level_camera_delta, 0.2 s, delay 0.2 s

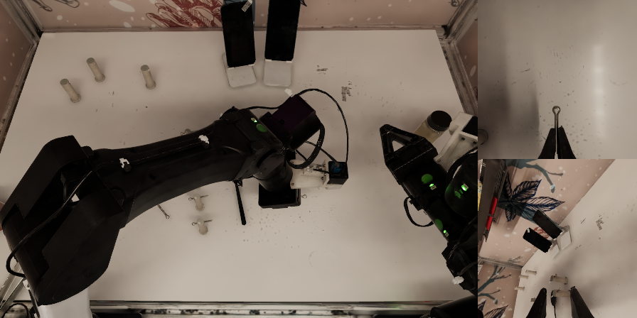R 252 504 294, -25 27 93, 57 82 -8, 25. L 96 622 232, 39 92 -3, -6 -1 -100, 3. Camera 700, -1 90 44, 100 1 0

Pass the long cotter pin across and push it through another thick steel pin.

R373519460497454498501 L452431560537555467497
